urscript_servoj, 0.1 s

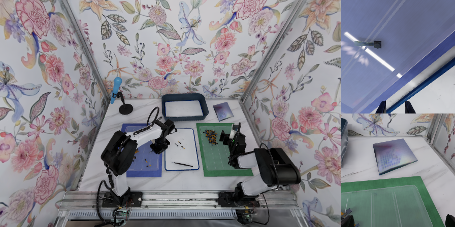R joints 2 89 14 57 14 -1, 364 -334 89, 93 -21 -30, -20 -98 9, 94. L joints -38 105 72 -61 1 -78, 249 118 51, -4 3 -100, 66 -75 -5, 20. Camera -138 65 873, 64 -1 -76, 0 -100 1
servoj([0.0307, 1.5507, 0.2463, 0.9918, 0.2480, -0.0207]) # right
rq_move(0) # right
servoj([-0.6549, 1.8358, 1.2600, -1.0570, 0.0133, -1.3636]) # left
rq_move(201) # left

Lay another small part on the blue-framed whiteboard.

servoj([-0.5955, 1.7082, 1.1634, -1.0379, 0.0156, -1.2517]) # left
rq_move(198) # left
